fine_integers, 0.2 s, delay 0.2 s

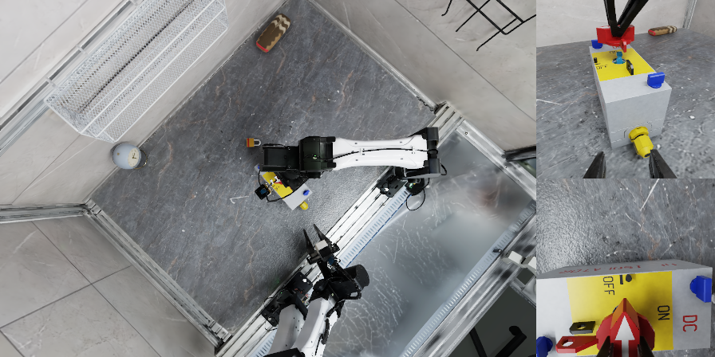R 300 16 162, 5 26 -97, 99 -15 1, 18. L 119 78 116, 92 -35 -19, -36 -93 0, 32. Camera 289 91 928, 5 -5 -100, -73 -68 0
29988,1629,16150,-22403,-19352,-3050,1762,11910,7818,11610,22255,-4120,18301,3224

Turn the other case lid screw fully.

30005,1631,15164,-22409,-19323,-3036,0,11910,7818,11610,22274,-4200,18334,3182
